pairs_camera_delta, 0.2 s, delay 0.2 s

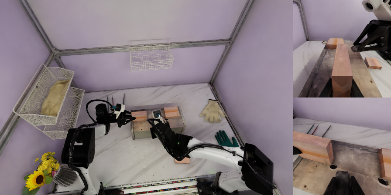R 45 137 773, -31 -38 87, 93 -30 20, 22. L -78 112 811, 100 -6 5, 8 76 -64, 20. Camera 882, -2 -63 -78

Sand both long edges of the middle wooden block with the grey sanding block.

R: position x=-14 y=-47 z=-40 rotation rx=+0.3 ry=+0.6 rz=+0.7 grip=-22 | L: position x=+0 y=+5 z=+3 rotation rx=-0.2 ry=-0.2 rz=-0.2 grip=-20
